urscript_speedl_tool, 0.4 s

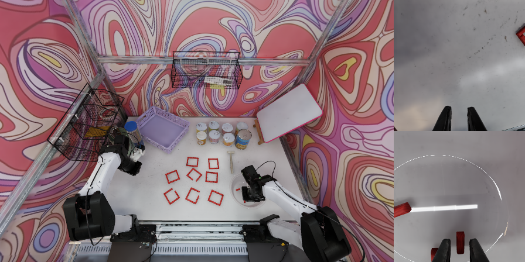R 283 878 264, 8 99 10, 100 -8 -4, 18. L -308 774 362, 6 99 15, 93 0 -36, 19. Camera 896, 0 78 63, 100 -1 0

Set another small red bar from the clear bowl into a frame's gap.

speedl(in_tool([-0.001, 0.002, 0.001, -0.01, -0.01, 0.00]), a=5) # right
rq_move(255) # right
speedl(in_tool([0.000, 0.000, 0.000, 0.00, 0.00, 0.00]), a=5) # left
rq_move(203) # left
